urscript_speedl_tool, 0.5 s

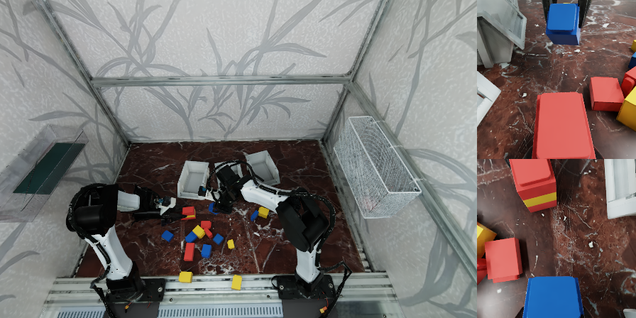R -101 806 394, -54 84 4, 13 4 99, 31. L -245 845 389, 95 28 11, 12 0 -99, 31. Camera 886, -1 78 63, 100 1 0

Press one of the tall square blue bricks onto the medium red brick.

speedl(in_tool([0.049, -0.005, -0.011, 0.12, 0.67, -0.11]), a=5) # right
rq_move(254) # right
speedl(in_tool([0.000, 0.000, 0.000, 0.00, 0.00, 0.00]), a=5) # left
rq_move(255) # left
